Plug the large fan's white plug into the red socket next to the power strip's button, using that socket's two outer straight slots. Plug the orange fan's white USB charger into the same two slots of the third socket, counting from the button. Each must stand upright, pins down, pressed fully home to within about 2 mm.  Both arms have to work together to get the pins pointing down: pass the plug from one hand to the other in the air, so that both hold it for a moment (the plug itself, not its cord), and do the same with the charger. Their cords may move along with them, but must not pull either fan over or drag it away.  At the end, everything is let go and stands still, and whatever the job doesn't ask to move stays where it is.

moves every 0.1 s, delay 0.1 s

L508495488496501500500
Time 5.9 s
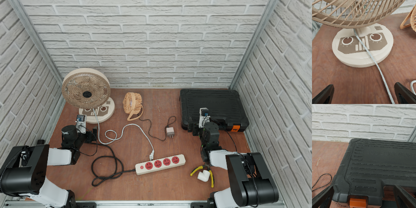C551 R556690379500530596600495501090 L405705376501547588599510493089

L516489477491501501500
L521485469489501501500
L523488464485501501500
L521498460480499501500
L518503460478498502500
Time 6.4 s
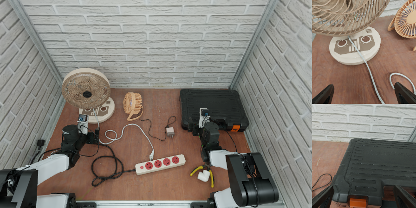C551 R556690379500530596600495501090 L414697367504553585599511488089

L521501462478498502493
L523501463477497502493
L522502466478497503500
L524504470478496503495
L526505472478496504495
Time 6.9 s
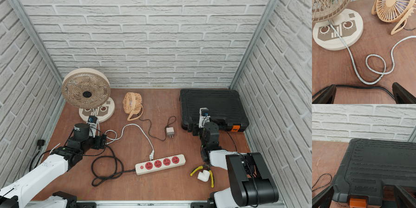C551 R556690379500530596600495501090 L427694356506570571598509482081

L523505478480496504500
L524507481480495504491
L526507482480495504491
L525506485482496504495
L527504485482496504491
